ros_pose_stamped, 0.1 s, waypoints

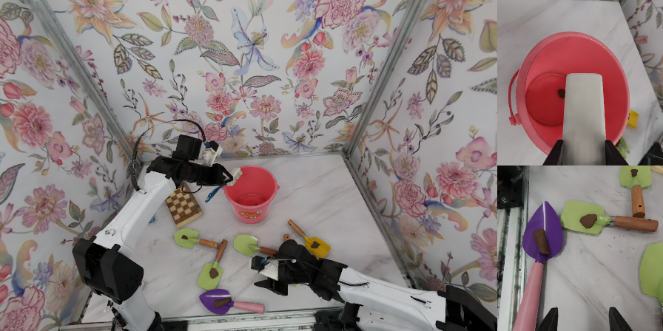R 129 -32 92, 13 77 -62, 98 -17 -1, 42. L 405 61 261, 35 -63 -69, -39 -77 51, 33. Camera -58 -13 822, 68 -1 -73, -5 -100 -3
right_pose: {position: {x: 0.1286, y: -0.0316, z: 0.0920}, orientation: {x: -0.692, y: -0.577, z: -0.328, w: 0.284}}
right_gripper: {position: 0.0418}
left_pose: {position: {x: 0.4050, y: 0.0615, z: 0.2608}, orientation: {x: 0.910, y: -0.131, z: 0.237, w: 0.314}}
left_gripper: {position: 0.0333}

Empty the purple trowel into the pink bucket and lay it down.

right_pose: {position: {x: 0.0617, y: 0.0000, z: 0.0889}, orientation: {x: -0.702, y: -0.570, z: -0.331, w: 0.272}}
right_gripper: {position: 0.0417}
left_pose: {position: {x: 0.4045, y: 0.0612, z: 0.2618}, orientation: {x: 0.911, y: -0.128, z: 0.236, w: 0.313}}
left_gripper: {position: 0.0000}
